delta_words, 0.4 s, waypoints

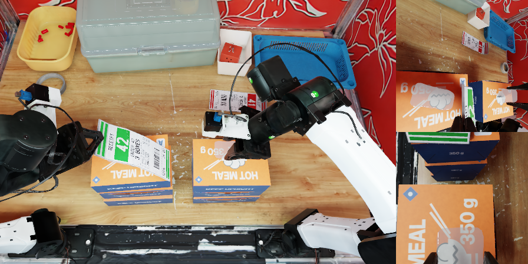R 97 627 295, -50 86 1, -1 -2 100, 37. L -164 537 266, 47 63 62, 77 -63 5, 1. Camera 852, 4 88 47, 100 -5 0

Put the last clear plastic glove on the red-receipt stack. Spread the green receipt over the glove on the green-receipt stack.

R left 6 down 29 near 18 tipnear 2 ccw 1 tipright 1 close 2 L left 31 down 56 away 3 ccw 3 tipleft 13 close 1
